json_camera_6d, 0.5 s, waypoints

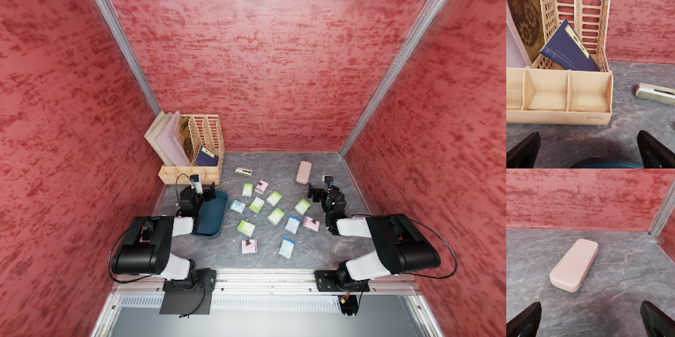R 342 88 810, 6 -57 82, 100 -1 -8, 90. L -251 84 807, 3 -55 83, 100 -3 -5, 90. Camera 797, 1 -63 -77
{"right": {"position": [0.342, 0.088, 0.810], "rotation": [-0.052, -0.821, -0.568, 0.997, -0.006, -0.083], "gripper": 0.090}, "left": {"position": [-0.251, 0.084, 0.807], "rotation": [-0.056, -0.834, -0.549, 0.998, -0.031, -0.055], "gripper": 0.090}}

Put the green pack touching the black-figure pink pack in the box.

{"right": {"position": [0.342, 0.088, 0.810], "rotation": [-0.052, -0.821, -0.568, 0.997, -0.006, -0.083], "gripper": 0.090}, "left": {"position": [-0.211, 0.111, 0.786], "rotation": [0.012, -0.916, -0.401, 0.997, 0.039, -0.059], "gripper": 0.090}}
